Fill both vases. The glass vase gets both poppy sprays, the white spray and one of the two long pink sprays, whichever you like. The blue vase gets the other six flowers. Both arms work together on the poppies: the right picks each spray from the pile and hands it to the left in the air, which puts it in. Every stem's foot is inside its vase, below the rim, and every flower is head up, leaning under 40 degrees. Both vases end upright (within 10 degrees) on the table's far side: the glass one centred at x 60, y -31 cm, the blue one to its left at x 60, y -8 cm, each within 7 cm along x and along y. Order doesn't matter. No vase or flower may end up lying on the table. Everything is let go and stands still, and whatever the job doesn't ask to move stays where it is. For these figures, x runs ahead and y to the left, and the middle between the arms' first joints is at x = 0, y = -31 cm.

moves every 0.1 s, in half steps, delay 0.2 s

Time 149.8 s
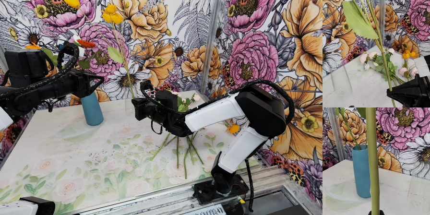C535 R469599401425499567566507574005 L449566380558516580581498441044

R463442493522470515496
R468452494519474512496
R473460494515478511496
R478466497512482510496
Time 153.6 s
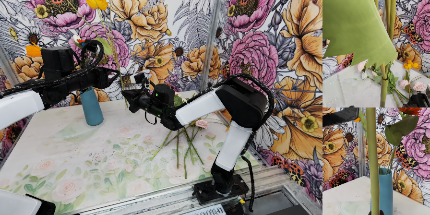C535 R459590402415484549550499587005 L458568397557514581582490443044

L522486524505502497500
L521488521
L523490520
L526492518
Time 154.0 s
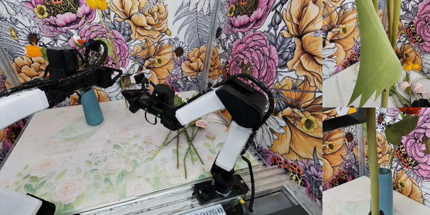C535 R459590402414484549550499587005 L460568400557513581582490444044

L522492517503502497500
L517490514
L514488509
L514488509
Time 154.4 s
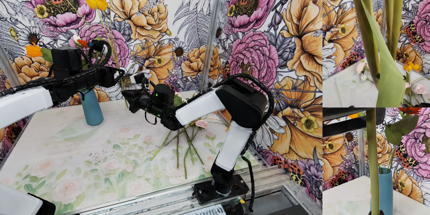C535 R459590402414484549550500587005 L462569401558514581582490443044

L514488509
L513488506505502497460
L508490502503502499460
R501504498 L504492499503502499477
